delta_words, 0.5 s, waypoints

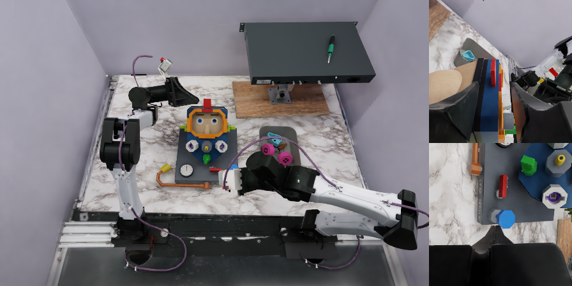R 78 779 315, -68 66 32, -6 -48 87, 0. L -71 699 581, 99 -11 10, -1 -71 -70, 43. Camera 956, 0 87 49, 100 -1 0

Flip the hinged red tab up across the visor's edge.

R right 1 down 1 away 1 tipaway 0 L up 4 tipaway 1 open 1
